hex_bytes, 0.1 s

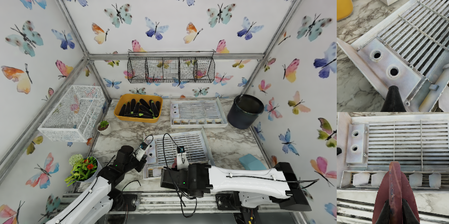R 55 641 175, -11 85 51, 99 3 15, 17. L -135 731 266, 46 69 56, 78 0 -63, 0. Camera 802, 0 77 63, 100 0 0

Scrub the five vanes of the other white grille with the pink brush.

7D37FB7E5800800800FFF7FD7FA7FD800800800FFF
